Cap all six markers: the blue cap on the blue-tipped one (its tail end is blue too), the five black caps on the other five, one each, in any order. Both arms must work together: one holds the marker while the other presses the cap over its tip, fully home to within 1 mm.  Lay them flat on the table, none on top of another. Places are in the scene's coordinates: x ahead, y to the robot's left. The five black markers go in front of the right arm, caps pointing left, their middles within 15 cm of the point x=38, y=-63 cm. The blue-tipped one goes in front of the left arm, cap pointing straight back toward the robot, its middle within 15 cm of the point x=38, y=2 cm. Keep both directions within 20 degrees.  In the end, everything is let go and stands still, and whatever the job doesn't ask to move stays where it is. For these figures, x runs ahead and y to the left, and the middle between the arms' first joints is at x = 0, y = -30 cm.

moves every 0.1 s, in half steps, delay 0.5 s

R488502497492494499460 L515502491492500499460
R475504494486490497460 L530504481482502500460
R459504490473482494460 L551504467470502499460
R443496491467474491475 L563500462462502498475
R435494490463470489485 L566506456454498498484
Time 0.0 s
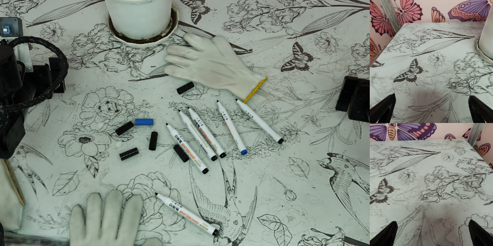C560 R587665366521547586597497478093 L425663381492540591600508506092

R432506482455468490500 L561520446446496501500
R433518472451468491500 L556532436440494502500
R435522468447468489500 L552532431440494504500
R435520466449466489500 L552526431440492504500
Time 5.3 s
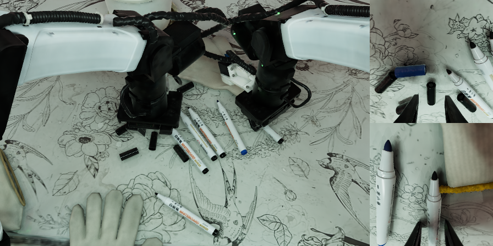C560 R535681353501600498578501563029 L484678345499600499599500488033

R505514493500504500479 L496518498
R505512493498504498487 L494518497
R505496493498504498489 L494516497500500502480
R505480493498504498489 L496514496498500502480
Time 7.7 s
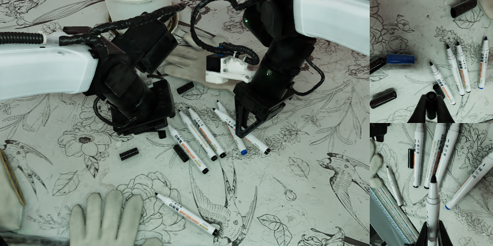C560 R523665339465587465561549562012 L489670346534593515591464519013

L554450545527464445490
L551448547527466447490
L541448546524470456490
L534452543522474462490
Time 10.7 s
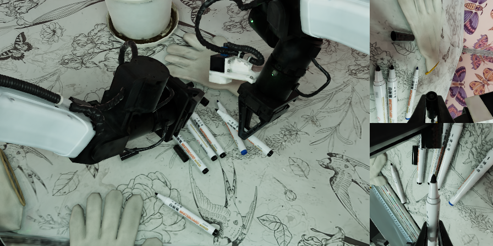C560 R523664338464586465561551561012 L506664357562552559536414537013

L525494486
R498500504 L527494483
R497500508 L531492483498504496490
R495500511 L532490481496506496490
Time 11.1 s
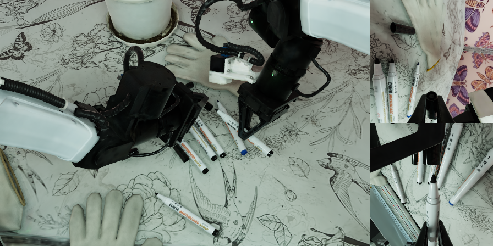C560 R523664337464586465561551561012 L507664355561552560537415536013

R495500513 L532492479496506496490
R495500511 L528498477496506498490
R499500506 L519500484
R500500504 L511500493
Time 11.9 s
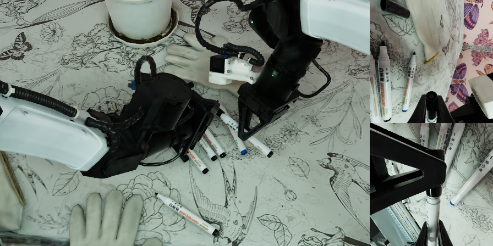C560 R523664337463586464560551561012 L512663351562551560536414535013

L506500497
L506502495
L504502496
hold
hold
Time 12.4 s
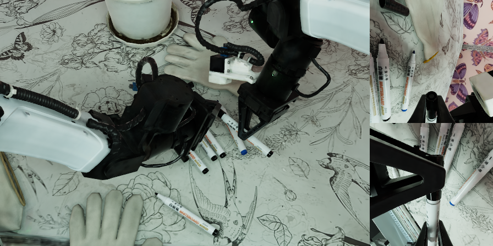C560 R523663337463586465560551561012 L513663351562551560536414535013

hold
R487498515507500505490 L515498485496508496490
R477496530513500511490 L527496471493516493490
R464492548522500518490 L538494456493524491490
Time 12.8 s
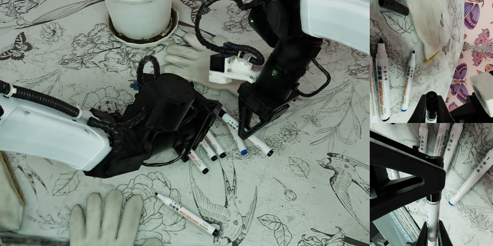C560 R523663338464586465561550561012 L513663351561551560537414536013

R453488559528500523490 L549490443491532489490
R443484574535500531490 L559488428489538487490
R432478589542500536490 L568486413486546483490
R434478587542500536490 L566486417486544483490
R434478587542500536490 L565486418488544483490
R450486567531500527490 L550490439491534487490
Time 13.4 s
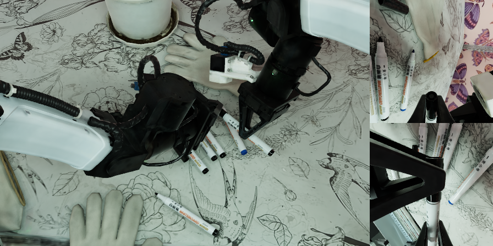C560 R524663338464587465561550561012 L513663351562551560536414536013

R466492545520500518490 L534494459493524491490
R479496528513500511490 L520496476495514494490
R493500509505500506490 L507500491498506498490
R498502500500500502490 L500500498500502500490
R505502491496498498490 L492502505500498502490
R503502492 L492502505500498502516
R504502496 L492502505500498502516
R504502496 L492502505500498502513
R503502492 L495498507
R503502488494500499490 L495496509
R503502488494500499490 L495494509
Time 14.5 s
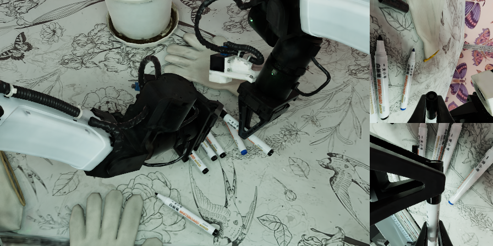C560 R523663338464587465561550561012 L513663351562552559536414537014

R503502488494500499490 L486488497
R503502488494500499490 L479480486
R519504490498494498490 L470476481507512507500
R534506495502488496490 L464476479508524517500
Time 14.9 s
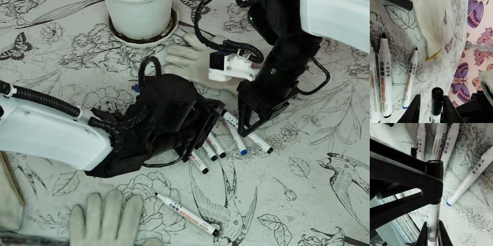C560 R523663339465587466561549562012 L513664350562553558537415538028

R558510502509478493490 L466486479508536525500
R577514507515470489490 L462498480509544531500
R589516508519464488490 L462510478507548533500
R593514507521462488490 L464512475507552535500
R593510507525458488490 L466508477509552533500
R591502511529458487490 L468502479509554531500
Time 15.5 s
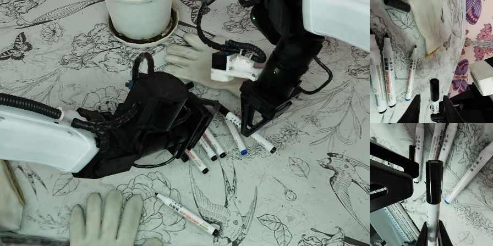C560 R527664339466588467560547565012 L510660348564554555543416533028

R590498518531456489490 L470496483511554529500
R589498524533456489490 L470494483511556529500
R589502526533456489490 L470498483511556529500
R589504524531456489490 L468500481511556529500
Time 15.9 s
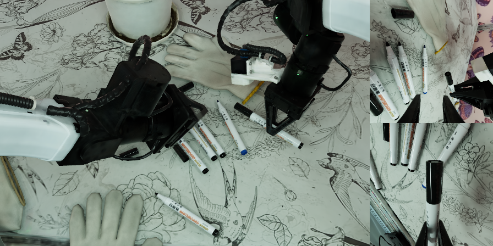C560 R540668341476592468553540575012 L503663346564564543562425521028

R589502526533456489490 L466502481509554529500
R589502528533456487490 L464506481509554529500
R583508526533456487490 L462508481507554531500
R577514527533456487490 L460514482505554532500
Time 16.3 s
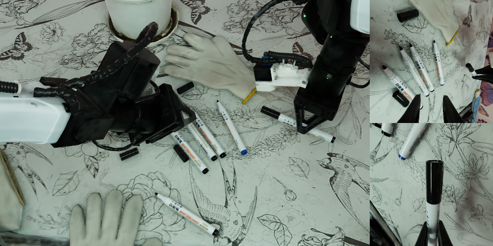C560 R554669344486596476540527587012 L499664345562573530576435503028

R554520523527462489490 L460518482505554534500
R532520521523468490490 L458520480505554534500
R514510519520478494490 L458518480503554534500
R505500516516486495490 L456516482503552534500
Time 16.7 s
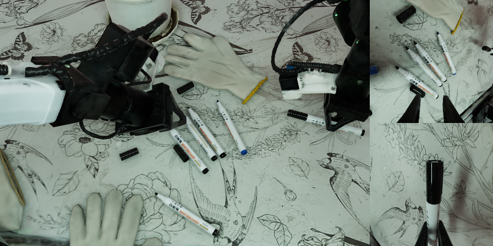C560 R567671346494599486525515596012 L494663344557580519582446481028

R503492512512492497490 L453516486505550534500
R503488508510494497490 L451518487505550534500
R500488504508496497490 L449518487505550534500
R500488504508496497490 L451518491505550536500
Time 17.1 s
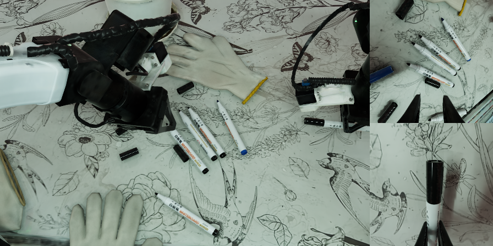C560 R574676348499600493512507599013 L489665342548587509582459459028

R500490502508496499490 L451516491505550536500
R500494500 L451516491505550536500
L451518489505550534500
L455518488505546532500
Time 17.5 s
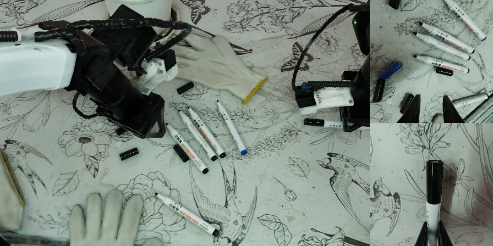C560 R574676349499600496509504599013 L484667341536593501575472440028

L463514491502536526500
L473512492502532524500
L481512494502532522500
L483516492502532522500
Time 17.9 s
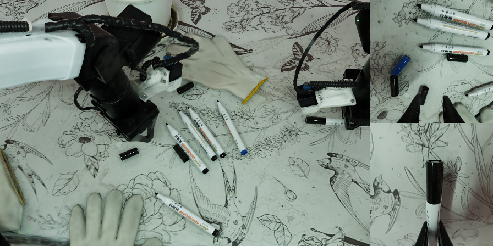C560 R574675349500600499508501600013 L479669341521598499562486423028

L485514491500526518500
L487512493500522518500
L489512495500522516500
L491508495499518514500
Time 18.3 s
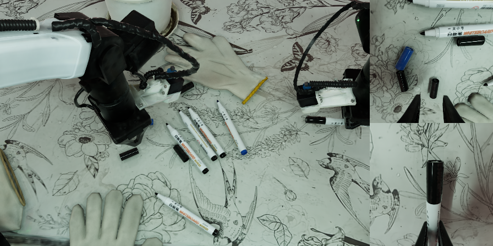C560 R574675349500600499508501600013 L475671341510599499551494414028

L491504493499512510500
L493500493499508506500
L493498493496504504500
L495498492496504504500
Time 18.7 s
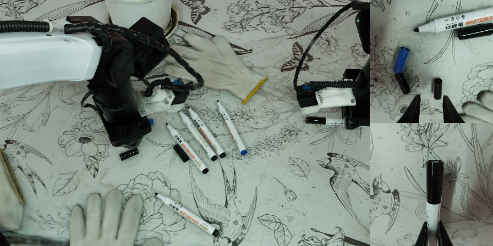C560 R574675349500600499508501600013 L474674341503600500541499409028

L495498492496504504500
L495500494
L495500494
L498502496
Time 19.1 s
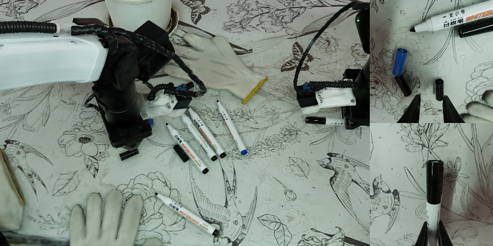C560 R574675349500600499508501600013 L474674341501600501538500407028

hold
hold
hold
hold
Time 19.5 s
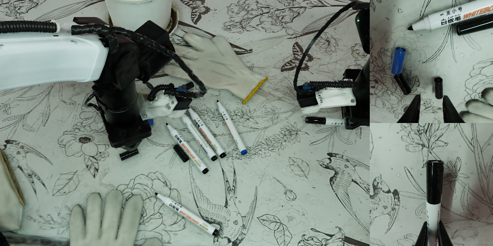C560 R574675349500600499508501600013 L473674340500600499536500407028

hold
R500512500 L503510492500490500505
R500522500 L504522484500480500505
R500530500 L502534484500482500500
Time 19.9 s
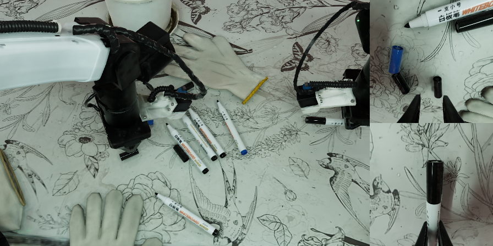C560 R574675349500600499508501600013 L473674340499600499536499407028

R500532504 L499542486500484500500
R501530506 L495542494500488500500
R499530506 L498538498502492500500
R498530504 L498534498502494498500
R500528500 L495530494
R500526498496500500524 L495524494
